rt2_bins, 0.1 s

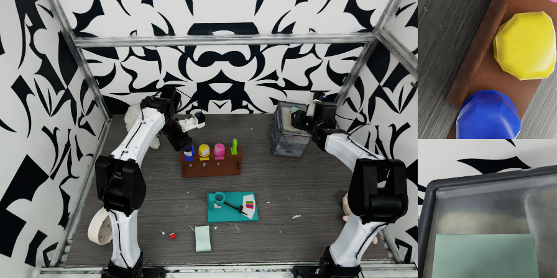R 548 -307 194, 86 6 -50, -10 -95 -28, 50. L 423 150 186, 16 -31 -94, -89 -47 0, 59. Camera -124 68 889, 63 -1 -78, -1 -100 0

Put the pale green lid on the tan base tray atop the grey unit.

0 128 128 128 127 129 128 119 128 128 128 128 128 128 86
